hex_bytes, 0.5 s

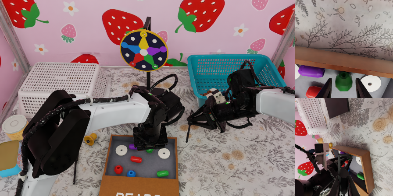R 142 584 457, -78 59 18, 53 79 -29, 14. L 5 678 417, -1 99 15, 99 0 11, 39. Camera 714, 0 73 69, 100 0 0

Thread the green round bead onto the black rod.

800800800800800800FFF7F280884580080080097C
